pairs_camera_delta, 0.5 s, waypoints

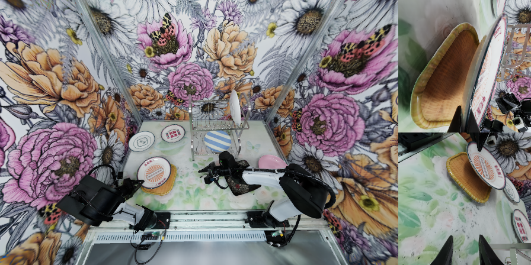R 12 240 704, -89 27 36, -28 -96 3, 31. L -328 285 700, 60 -12 79, 39 -82 -42, 6. Camera 796, 0 -65 -76

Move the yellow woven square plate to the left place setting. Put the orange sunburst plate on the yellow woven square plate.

R: position x=+110 y=-15 z=-9 rotation rx=-28.8 ry=+9.2 rz=+25.8 | L: position x=+15 y=+35 z=+26 rotation rx=-3.0 ry=+2.7 rz=+0.4 grip=-6
